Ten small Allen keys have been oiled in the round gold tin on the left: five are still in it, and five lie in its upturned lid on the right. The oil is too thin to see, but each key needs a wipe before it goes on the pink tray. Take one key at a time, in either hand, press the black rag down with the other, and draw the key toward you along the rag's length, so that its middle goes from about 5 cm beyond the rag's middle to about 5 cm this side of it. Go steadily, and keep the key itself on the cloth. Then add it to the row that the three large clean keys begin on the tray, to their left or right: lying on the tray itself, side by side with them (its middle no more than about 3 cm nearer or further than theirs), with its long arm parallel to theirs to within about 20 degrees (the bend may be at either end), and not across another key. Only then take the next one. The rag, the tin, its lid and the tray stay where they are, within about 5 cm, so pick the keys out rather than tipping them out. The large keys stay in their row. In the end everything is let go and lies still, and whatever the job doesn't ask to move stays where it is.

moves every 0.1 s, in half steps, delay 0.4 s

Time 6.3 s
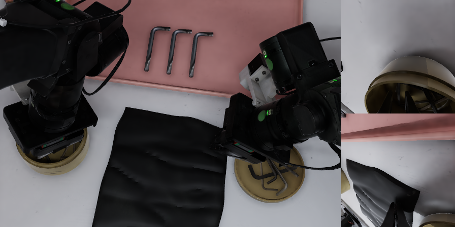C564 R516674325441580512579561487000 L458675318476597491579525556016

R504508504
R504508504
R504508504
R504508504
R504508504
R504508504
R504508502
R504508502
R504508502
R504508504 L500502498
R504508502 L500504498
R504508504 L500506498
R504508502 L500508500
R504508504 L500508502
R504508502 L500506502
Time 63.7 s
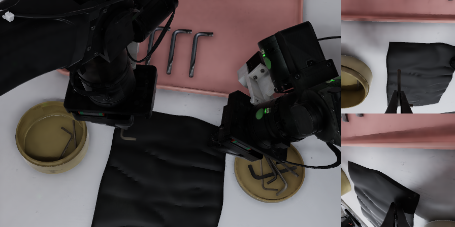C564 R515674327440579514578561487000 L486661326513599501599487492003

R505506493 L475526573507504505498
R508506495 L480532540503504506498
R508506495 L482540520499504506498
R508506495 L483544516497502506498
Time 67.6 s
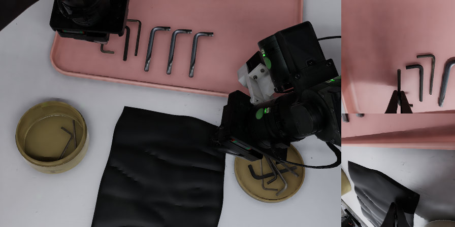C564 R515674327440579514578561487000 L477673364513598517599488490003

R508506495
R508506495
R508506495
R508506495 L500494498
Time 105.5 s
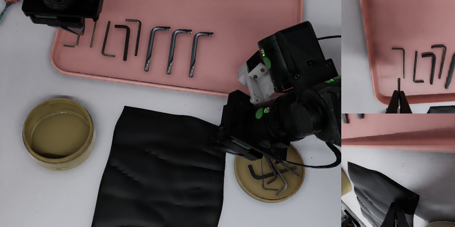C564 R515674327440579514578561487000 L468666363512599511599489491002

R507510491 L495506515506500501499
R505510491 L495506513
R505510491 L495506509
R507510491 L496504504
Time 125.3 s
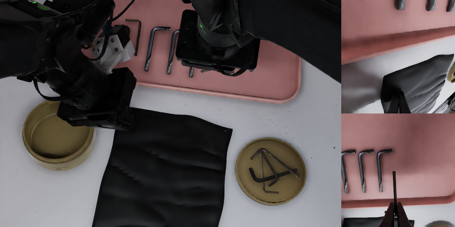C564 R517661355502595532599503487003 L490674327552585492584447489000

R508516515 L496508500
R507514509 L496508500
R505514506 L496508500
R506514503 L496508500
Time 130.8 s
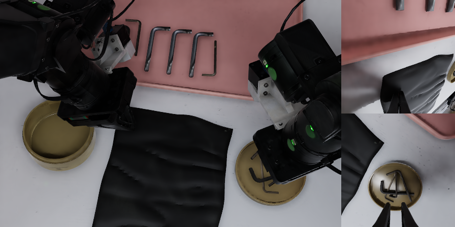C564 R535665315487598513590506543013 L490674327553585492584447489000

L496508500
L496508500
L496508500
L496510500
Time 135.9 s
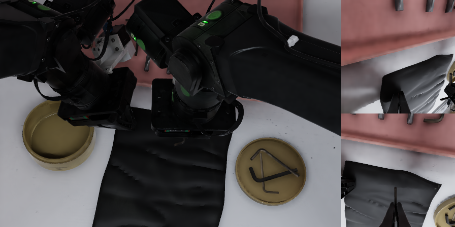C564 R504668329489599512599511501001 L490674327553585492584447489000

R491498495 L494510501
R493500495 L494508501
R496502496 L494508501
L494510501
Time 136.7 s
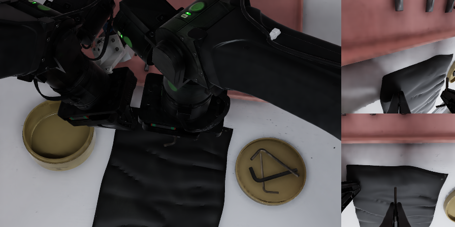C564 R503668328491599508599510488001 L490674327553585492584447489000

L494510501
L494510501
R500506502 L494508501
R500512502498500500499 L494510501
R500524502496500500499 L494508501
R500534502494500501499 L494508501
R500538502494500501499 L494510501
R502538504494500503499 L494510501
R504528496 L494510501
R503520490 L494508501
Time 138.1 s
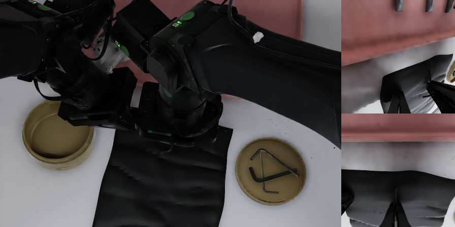C564 R502674327491600504599509487001 L490674327553584492584447489000

R500508420490500497499 L494508499
R500510414488500497499 L494508501
R503510411486500497499 L494508501
R505510411486500497499 L494508501
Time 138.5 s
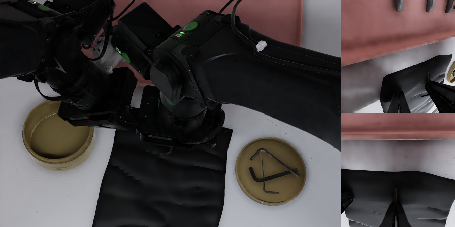C564 R502674326490599508599511488001 L490674327553584492584446489000

R507510411485502495499 L494508499
R507510411485502495499 L494508501
R509510411485502495499 L494508499
R512510412485502495499 L494508499
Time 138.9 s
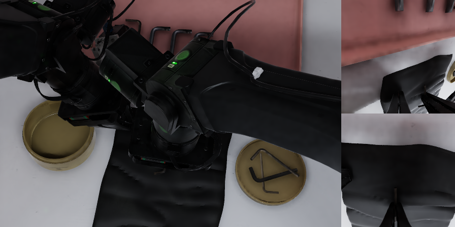C564 R499674319490599510599512489001 L490674327553584492584446489000

R512510412485502495499 L494508501
R514510414485502495499 L494508501
R515506426485502495499 L494508501
R518504436485502493499 L494508501
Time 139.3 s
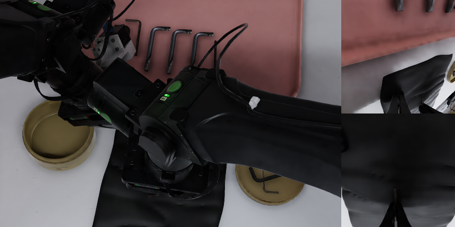C564 R498674310489599510599512489001 L490674327553584492584446489000

R519476452485504493499 L494508501
R522448460487502495499 L494508501
R534428481489502495499 L494508501
R543416508496502496499 L494508499
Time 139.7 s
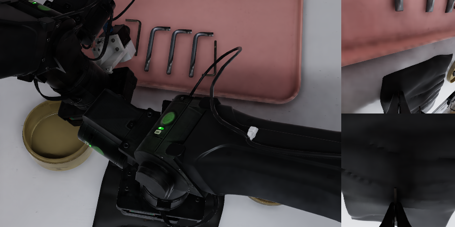C564 R496674303489599509599512489001 L490674327553584492584446489000

R552430563506502497499 L494508501
R565450606514500497500 L494508499
R574470646520498494499 L494508499
R577480669525492490499 L494508501
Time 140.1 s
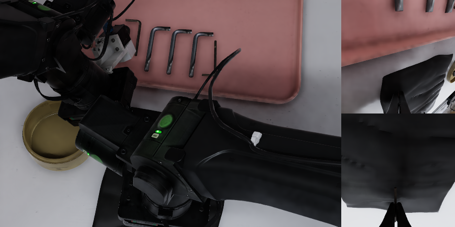C564 R498670298492600503599508489001 L490674327553584492584446489000

R572488684527488487499 L494508499
R573498690527486485499 L494508501
R570498680527486485499 L494508499
R563494673527488487499 L494508501
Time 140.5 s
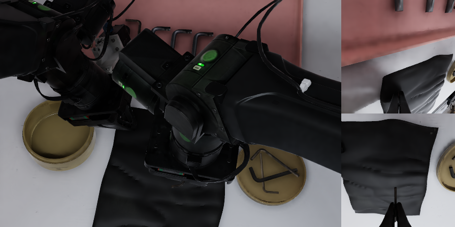C564 R507663315492599508598509484001 L490674327553584492584446489000

R550490640525488490499 L494508499
R539490615521488492499 L494508499
R527496572515490492499 L494508499
R518500544512492495499 L494508499
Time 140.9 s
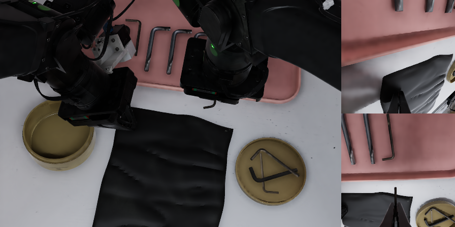C564 R518663344497598518599506485001 L490674327553584492584446489000

R515508529508496495499 L494508499
R514514525506498497499 L494508499
R514516521506498497499 L494508501
R514512519506498497499 L494508499
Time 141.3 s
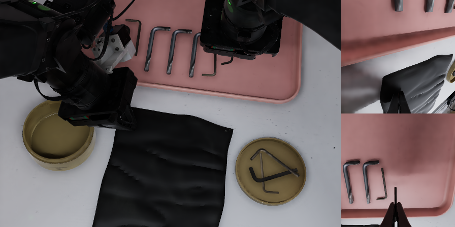C564 R524664360499597526599504489001 L490674327553584492584446489000

R513506515506500497499 L494508499
R513506511 L494508499
R513506507 L494508499
R513506507 L494508499
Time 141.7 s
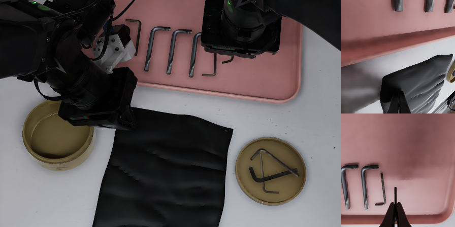C564 R524665361499596527600504491001 L490674327553584492584446489000

R513508507 L494508499
R511506507 L494508499
R507502505 L494508499
R504500504 L494508499
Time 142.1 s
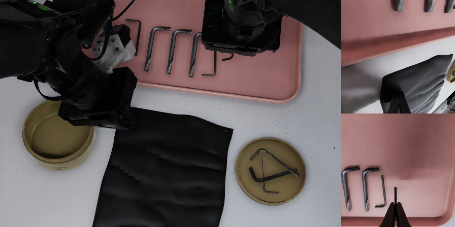C564 R524665362498596528600504491001 L490674327553584492584446489000

R500502500 L494508499
L494508499
L494508499
L494508499
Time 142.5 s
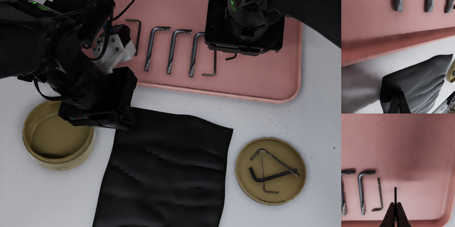C564 R526666363500596529600503491001 L490674327553584492584446489000

L494508499
R500506502 L494508499
R502512504 L494508499
R503524506 L494508499
R505534508 L494508499
R505534508 L494508499
R501528506 L494508499
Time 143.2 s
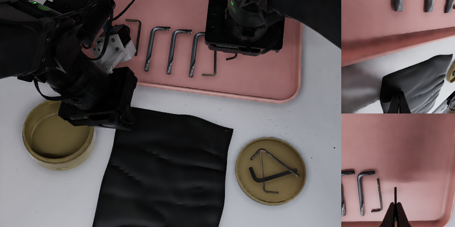C564 R526666363500596529600503491002 L490674327553584492584446489000

R499514506 L492508499
R497504506 L494508499
R496498504 L494508499
L494508499
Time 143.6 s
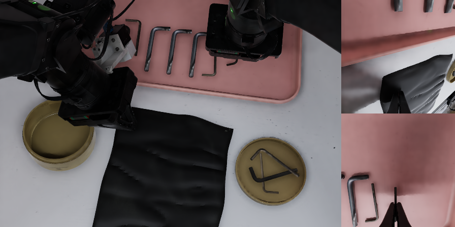C564 R527671364501596528600502491002 L490674327553584492584446489000

R498500500500500502514 L494508499
R498500500500500502509 L494508499
R498500500500500502506 L494508499
L494508499
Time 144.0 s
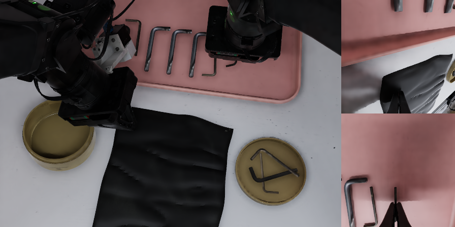C564 R527672364500596529600502491002 L490674327553584492584446489000

L494508499
L494508499
L494508499
R500492500 L494508499
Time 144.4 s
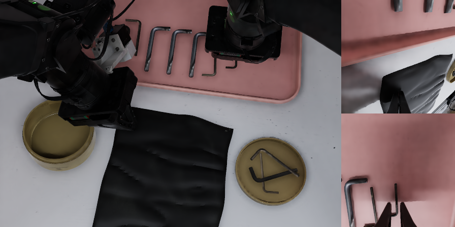C564 R527672364500596529600502491010 L490674327553584492584446489000

R500486500 L494508499
R500470500 L494508499
R498454500 L494508499
R498438498 L494508499
R498424498502498502500 L494508499
R507426465502480502500 L494508499
R516428434500464502500 L494508499
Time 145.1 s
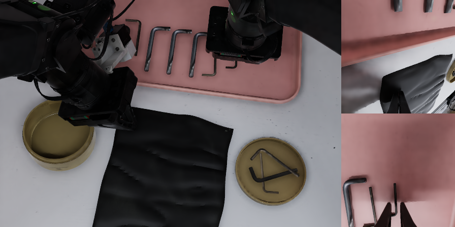C564 R527672364500596528600502491010 L490674327553584492583446489000

R527436387500436502507 L494508499
R531446362500414504507 L494508499
R533462346498398504505 L494508499
R529468346501388506500 L494508499
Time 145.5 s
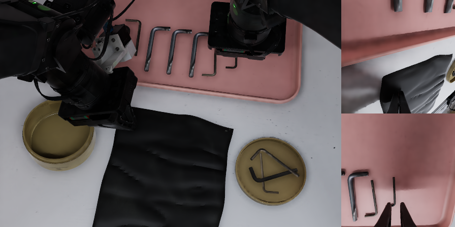C564 R528668361500597526600501495010 L490674327553584492583446489000

R522480369503396506500 L494508499
R515488388503404506500 L494508499
R504492433505432506500 L494508499
R497496464505456506500 L494508499
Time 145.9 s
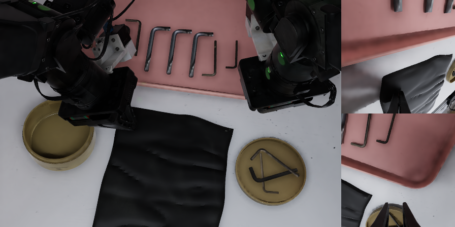C564 R534664336492598518595502532016 L490674327553584492583446489000

R491492489505476506500 L494508499
R490488499505486506500 L494508499
R490484501505492506500 L494508499
R492484501505494506500 L494508499
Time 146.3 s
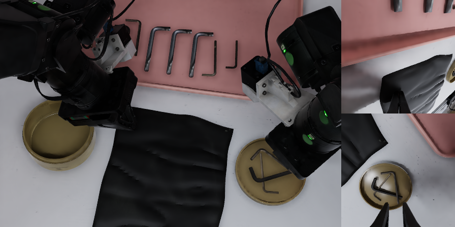C564 R538664317485598511574504568016 L490674327553584492583446489000

R492484501505496506500 L494508499
R492484501505498506500 L494508499
R492486501503498506500 L492508499501500506500
R496490500 L492508499501500506500
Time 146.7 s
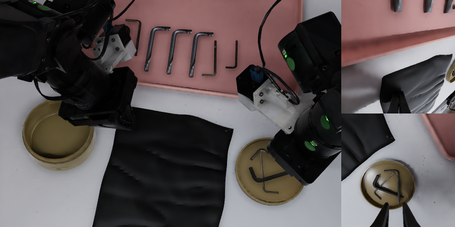C564 R537665316484598510569503573016 L490674327553584492583446489000

R498496500 L494508499
L494508499
L494508499
L494508499
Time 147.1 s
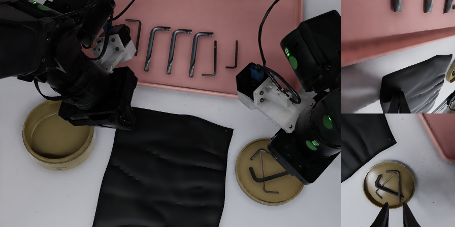C564 R536663316482598512568504574016 L490674327553584492583446489000

L494508499
L494508499
R500506504 L494508499
R501516508 L494508499
R499532514 L494508499
R500550520 L494508499
R499560514 L494508499
R501564506 L494508499
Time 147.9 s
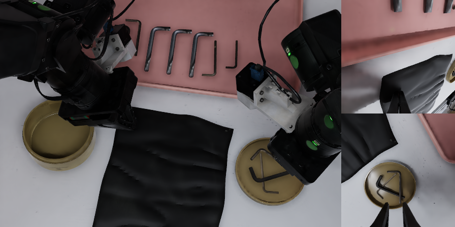C564 R536663316481598511567504574016 L490674327553584492583446489000

R498554502 L494508499
R498548502 L494508499
R498542502 L494508499
R500538500 L494508499
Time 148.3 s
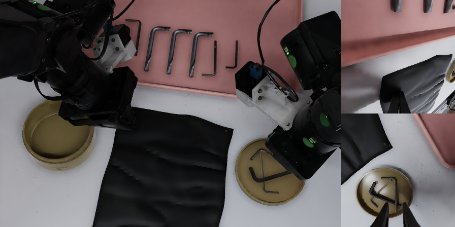C564 R536667319481597512568504574016 L490674327553584492583446489000

R500530498 L494508499
R502526496 L494508499
R501522494 L494508499
R503524492 L494508499
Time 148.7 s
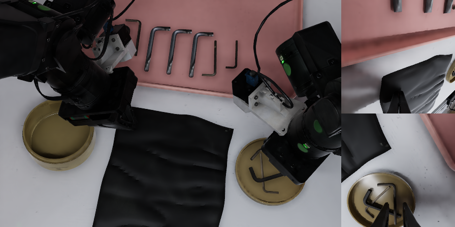C564 R536672319481597513567504574016 L490674327553584492583446489000

R503524490 L494508499
R503524490 L494508499
R503520492 L494508499
R502510496 L494508499
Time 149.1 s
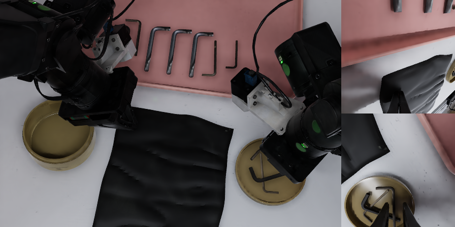C564 R536672320480597514567503574017 L490674327553584492583446489000

L494508499
L494508499
L494508499
L494508499
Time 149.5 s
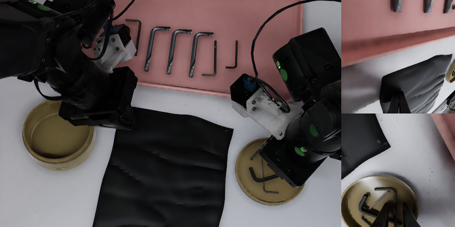C564 R536675319481597512567504574017 L490674327553584492583446489000

L494508499
L494508499
L494508499
R500502498500498500483 L494508497
R502502498500498500483 L494508499
R502502496500498500495 L494508499
R502502496 L494508499
R502502496 L494508499
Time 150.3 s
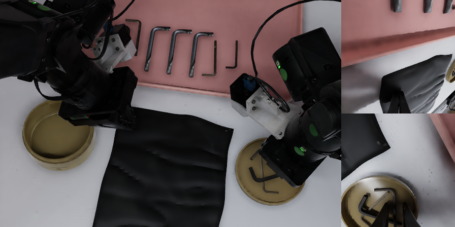C564 R536675319481597512567504574011 L490674327553584492583446489000

R502502496 L494508499
R499498494 L494508499
R497492494 L494508499
R495468492 L494508499
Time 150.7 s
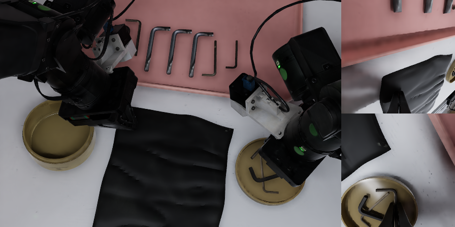C564 R536675319480597512567504574003 L490674327553584492583446489000

R493444491 L494508499
R487422495498506500498 L494508499
R479402508502510500498 L494508499
R442416526500544500498 L494508499
R412440529496574496498 L494508499
R379470532485612495498 L494508499
R363494537477640494498 L494508499
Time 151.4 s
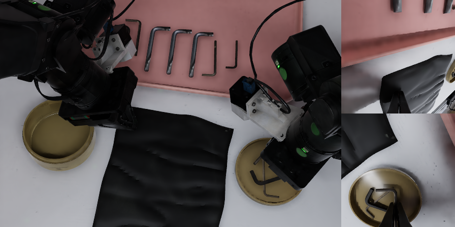C564 R536671317482598508566506575003 L490674327553584492583446489000

R375502540480644496498 L494508499
R391504537484638500498 L494508499
R438496522490604499498 L494508499
R469488513496572498498 L494508497
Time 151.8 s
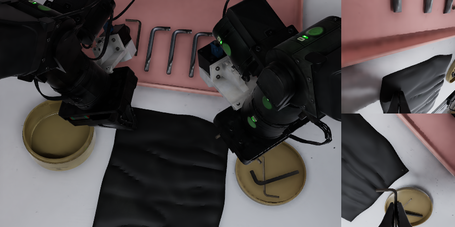C564 R519665322485598508585509552003 L490674327553584492583446489000

R492480505500542498498 L494508499
R495478507502524500498 L494508499
R493480509504514500498 L494508499
R491480509504508500498 L494508499
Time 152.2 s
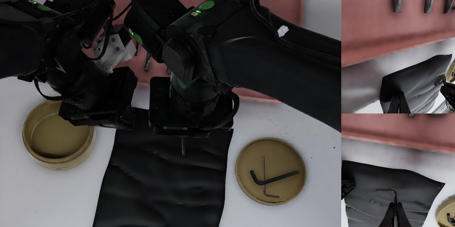C564 R505669328490599505600510498003 L490674327553584492583446489000

R491480511506506501498 L494508499
R491480511506504501498 L494508499
R493484509506504499498 L494508499
R497488506 L494508499
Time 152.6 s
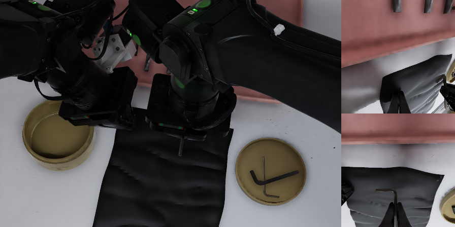C564 R505669327492600504599508486003 L490674327553584492583446489000

R500492504 L494508499
R504498502 L494508497
R504498502 L494508499
L492508497
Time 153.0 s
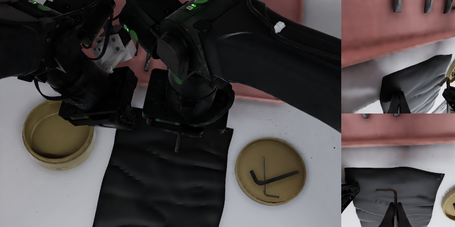C564 R504667328491599506598510484003 L490674327553584492583446489000

L492508499
L492508499
L494508497
R500506500 L494508497
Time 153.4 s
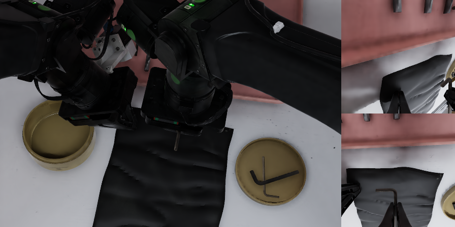C564 R504667329492599507598509483003 L490674327554584492583446489000

R500512500498498502498 L494508499
R500526500 L492508499
R500542500496500502498 L494508497
R502552498494500503498 L492508497
R502558498492500501498 L494508499
R499550492492498501498 L494508497
R497538486492498503498 L492508499
